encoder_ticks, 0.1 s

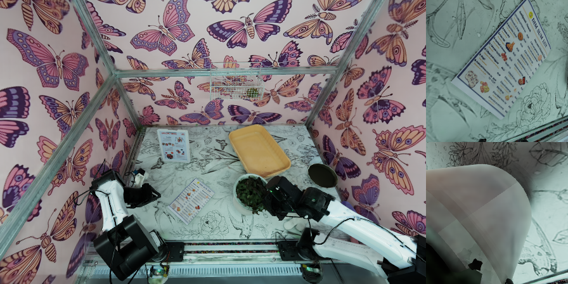R joints 50 53 46 -56 3 98, 148 -138 148, 33 32 -89, -67 -59 -46, 13. L joints 38 71 54 -81 35 26, 184 319 149, 26 -54 -80, 14 -80 59, 25. Camera -118 68 880, 64 1 -77, -1 -100 -1
2616,2651,2574,1411,2078,3161,13,2477,2856,2663,1122,2450,2349,25

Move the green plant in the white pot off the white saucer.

2619,2664,2554,1425,2087,3153,32,2477,2856,2663,1122,2450,2349,26
